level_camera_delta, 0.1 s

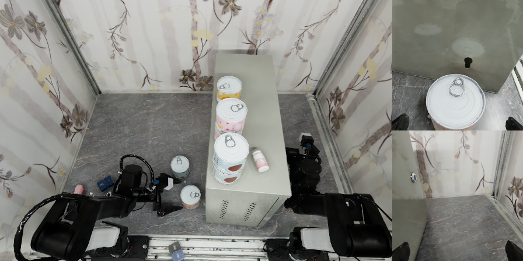R 353 762 465, 14 8 99, 99 3 -15, 94. L -87 849 289, 95 31 7, 9 -5 -100, 93. Camera 926, -2 83 56, 100 2 0

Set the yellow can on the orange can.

R500500500500500500500 L505511510506497499501
